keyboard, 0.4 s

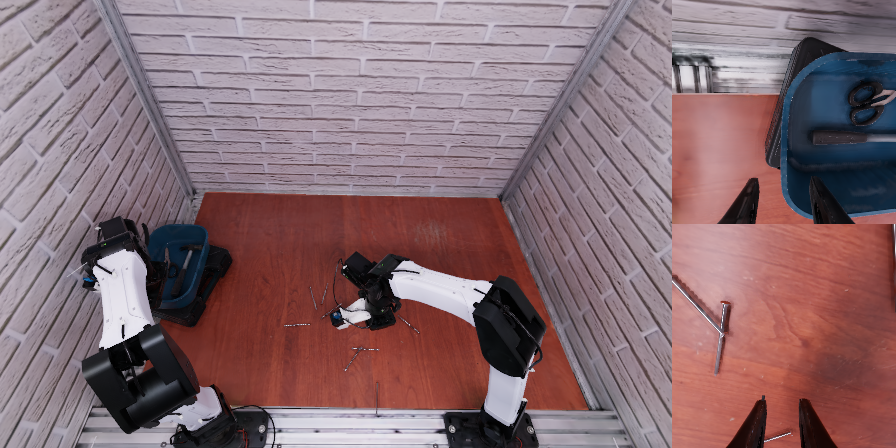R 120 836 349, -1 100 0, -28 0 96, 22. L -409 721 354, -21 97 13, -2 -13 99, 36. Camera 887, 2 78 63, 100 -3 0

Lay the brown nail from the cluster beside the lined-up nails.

R> a35 f1 s48 q24
